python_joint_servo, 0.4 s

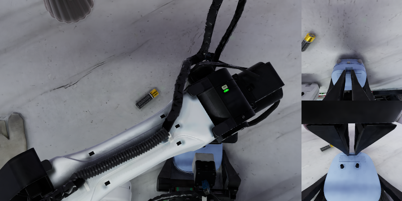R joints 80 102 27 8 66 65, 191 -82 20, 92 -1 -38, -1 -100 0, 91. L joints -57 133 117 -72 0 -57, 241 -82 53, 0 -2 -100, -1 -100 2, 15. Camera 154 0 753, 19 1 -98, 4 -100 0
right.servo_j([1.391, 1.780, 0.475, 0.145, 1.153, 1.141])
right.gripper.move(0.091)
left.servo_j([-1.003, 2.322, 2.034, -1.265, 0.004, -0.997])
left.gripper.move(0.015)

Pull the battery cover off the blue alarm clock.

right.gripper.move(0.078)
left.servo_j([-1.006, 2.344, 2.204, -1.439, -0.003, -1.008])
left.gripper.move(0.000)
